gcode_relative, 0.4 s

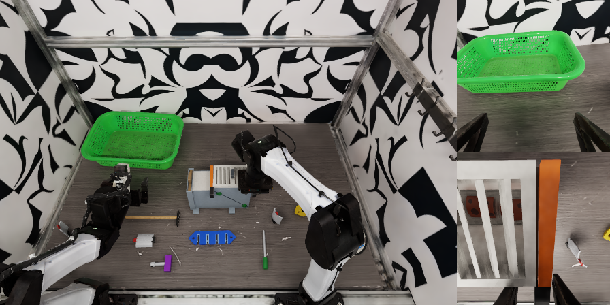R 307 -143 151, 10 0 -99, 1 -100 0, 33. L 356 259 141, 95 -1 -31, -4 -99 -10, 90. Camera -108 -57 884, 62 -1 -79, -1 -100 1

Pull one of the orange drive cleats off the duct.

T1 G91 G1 X-0.2 Y0.3 Z-0.1 A0.0 B0.0 C0.0 S32.4
